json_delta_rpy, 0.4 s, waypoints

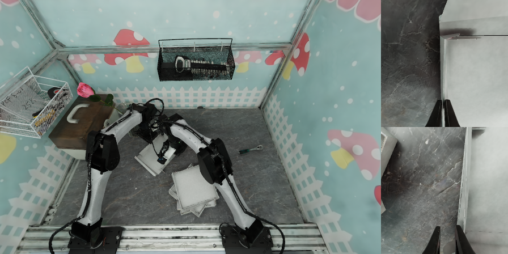R 359 -9 56, -3 -2 -100, 60 80 -3, 17. L 448 151 33, -2 1 -100, -60 -80 0, 2. Camera -53 -79 796, 62 0 -78, 0 -100 0

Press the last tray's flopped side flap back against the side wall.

{"right": {"position": {"x": 0.8, "y": -5.9, "z": 15.9}, "rotation": {"roll": 0.8, "pitch": -1.4, "yaw": -0.9}, "grip": 0.18}, "left": {"position": {"x": 0.4, "y": 0.9, "z": 0.3}, "rotation": {"roll": -0.3, "pitch": 0.0, "yaw": -0.1}, "grip": 0.00}}
